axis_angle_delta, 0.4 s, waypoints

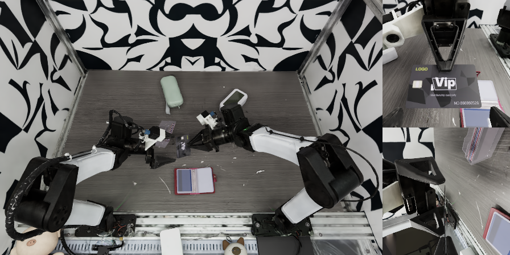R 248 12 146, -10 92 -38, 2 -38 -92, 0. L 241 82 132, 8 -96 -27, -100 -9 2, 90. Camera -93 18 839, 51 -1 -86, 0 -100 1

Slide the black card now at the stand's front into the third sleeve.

right position: 0.0 0.0 0.0; rotation: -0.51 0.58 -0.63 0.1
left position: 0.4 -1.1 0.1; rotation: -0.14 -0.97 0.18 0.8; gripper: 9.1
